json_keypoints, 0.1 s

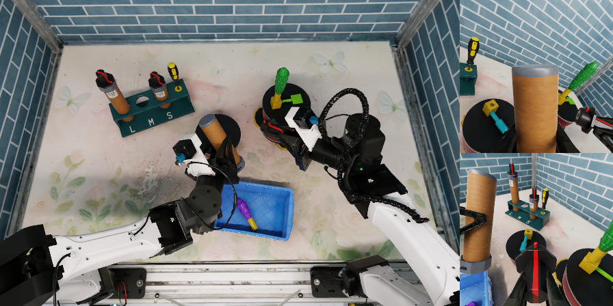R 314 -117 213, 53 79 -31, 84 -54 6, 20. L 289 14 212, 97 -20 -11, -12 -85 52, 37. Camera 10 -12 845, 37 1 -93, 0 -100 -1
{"right": {"points": [249.5, -211.2, 249.2, 297.0, -105.9, 211.4, 330.1, -127.5, 213.7]}, "left": {"points": [172.4, 38.1, 224.6, 285.9, -10.2, 226.8, 292.7, 38.2, 196.9]}}

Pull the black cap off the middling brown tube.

{"right": {"points": [249.8, -211.5, 249.3, 301.7, -109.0, 211.7, 325.4, -124.4, 213.3]}, "left": {"points": [196.7, 56.2, 225.3, 312.4, 19.6, 210.6, 311.9, 58.0, 184.3]}}
